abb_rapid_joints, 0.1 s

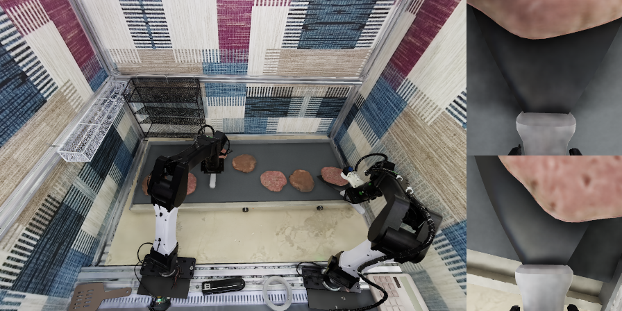R joints -28 93 65 -50 -11 -48, 305 -430 88, 26 8 -96, 36 -93 2, 31. L joints -19 116 94 -60 -5 -25, 397 181 76, 12 5 -99, 10 -99 -3, 31. Camera -133 55 865, 63 4 -77, 7 -100 1
T_ROB_R: MoveAbsJ [-27.5,92.6,65.0,-50.0,-11.5,-47.9], vmax, fine, tool0;
T_ROB_R: g_MoveTo 30.9;
T_ROB_L: MoveAbsJ [-19.1,116.4,93.6,-60.2,-5.0,-24.5], vmax, fine, tool0;
T_ROB_L: g_MoveTo 30.9;

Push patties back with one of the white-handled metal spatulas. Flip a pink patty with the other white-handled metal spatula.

T_ROB_R: MoveAbsJ [-28.0,92.4,65.1,-54.4,-10.7,-49.1], vmax, fine, tool0;
T_ROB_R: g_MoveTo 0.0;
T_ROB_L: MoveAbsJ [-17.8,119.6,99.5,-63.4,-3.7,-21.8], vmax, fine, tool0;
T_ROB_L: g_MoveTo 0.0;
